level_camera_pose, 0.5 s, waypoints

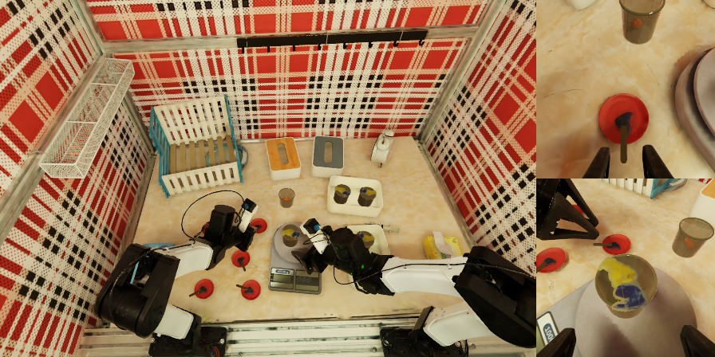R 87 795 377, -63 52 58, 67 -1 74, 83. L -81 828 450, 45 65 61, 81 0 -59, 25. Camera 885, -2 79 62, 100 3 0
R522699344437552558567499574083 L480707362545565561581500441025

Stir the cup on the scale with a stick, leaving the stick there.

R521696344435548558567500575084 L480707362545565561581500441023
